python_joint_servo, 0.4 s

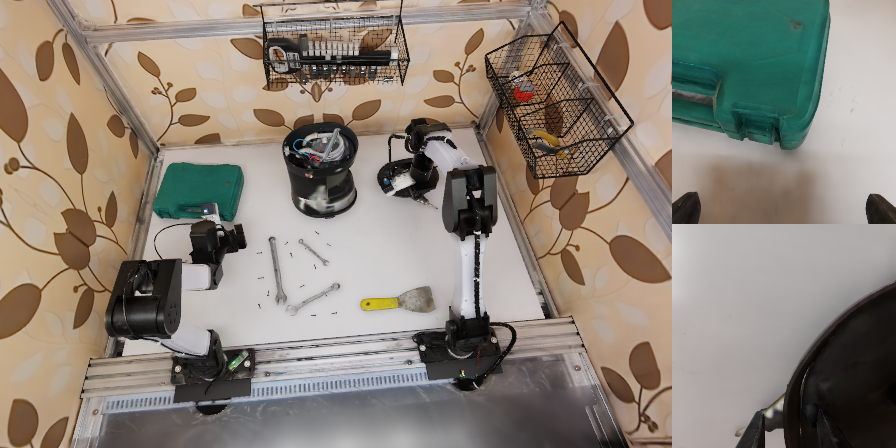R joints 3 130 110 -69 1 -97, 443 -271 51, 1 0 -100, 98 20 1, 30. L joints -4 88 21 33 -4 -5, 365 298 52, 84 3 -55, 6 -100 3, 94. Camera -190 -1 956, 52 -2 -86, -8 -100 -2
right.servo_j([0.058, 2.273, 1.923, -1.208, 0.009, -1.698])
right.gripper.move(0.030)
left.servo_j([-0.067, 1.535, 0.373, 0.579, -0.073, -0.088])
left.gripper.move(0.094)

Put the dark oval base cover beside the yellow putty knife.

right.servo_j([0.061, 2.271, 1.896, -1.186, 0.009, -1.679])
